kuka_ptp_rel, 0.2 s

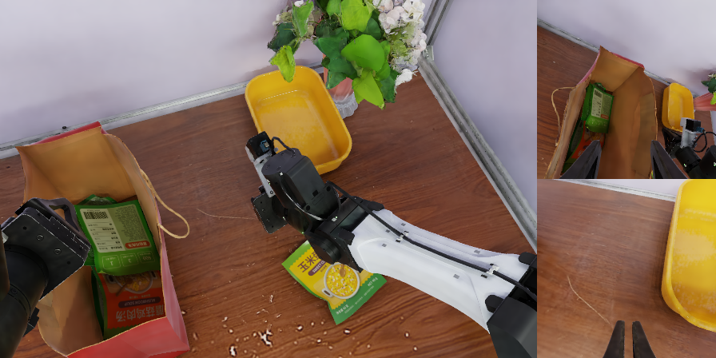R joints 26 110 71 -5 8 7, 470 -99 94, 69 19 -70, 26 -97 0, 10. L joints -27 86 103 -58 -16 -43, 379 165 360, 77 -8 -64, 22 -90 38, 46. Camera 154 -3 774, 44 -14 -89, -31 -95 -1

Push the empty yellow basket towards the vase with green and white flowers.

R: PTP_REL {A1 0.85, A2 -2.00, A3 0.04, A4 -2.13, A5 0.78, A6 0.82}
R: GRIP(9.3)
L: GRIP(46.4)
